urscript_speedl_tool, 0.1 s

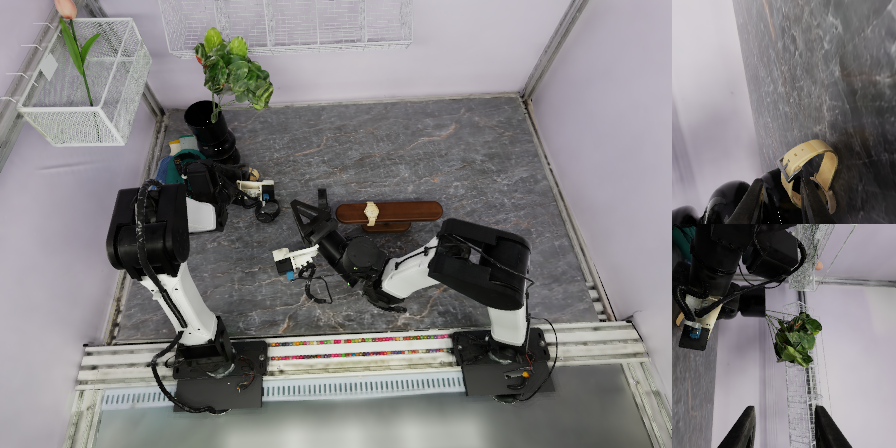R -95 652 371, -68 -15 72, 7 -99 -14, 40. L -261 791 570, 24 45 86, -13 89 -44, 24. Camera 841, -2 89 46, 100 2 0

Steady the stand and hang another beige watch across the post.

speedl(in_tool([0.000, 0.000, 0.000, 0.00, 0.00, 0.00]), a=5) # right
rq_move(145) # right
speedl(in_tool([-0.001, -0.007, 0.006, 0.01, -0.03, 0.00]), a=5) # left
rq_move(189) # left
